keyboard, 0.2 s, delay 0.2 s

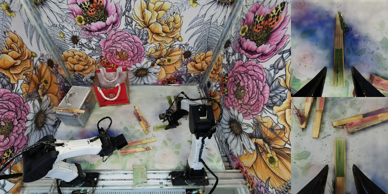R 136 844 460, -59 80 -14, -22 1 98, 58. L -233 838 311, -24 87 43, 86 -1 51, 59. Camera 878, 0 76 65, 100 0 0

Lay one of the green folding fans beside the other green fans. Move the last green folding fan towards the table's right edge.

R> d1 f4 w1 L> f5
